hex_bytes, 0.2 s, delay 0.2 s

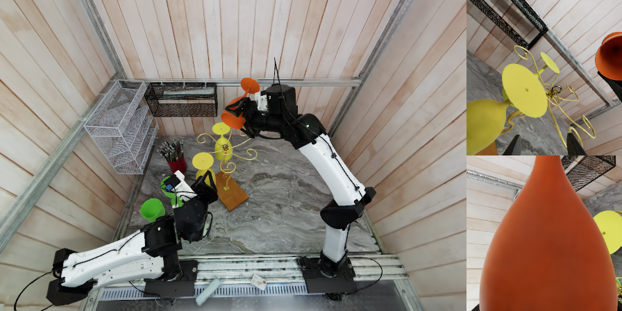R 3 415 506, -77 33 55, 43 90 6, 80. L -94 525 338, 8 7 99, 69 -73 -1, 37. Camera 882, 0 78 63, 100 0 0

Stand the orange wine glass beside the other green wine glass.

6998128007E17CB8C23C68308767FD7118618089A6
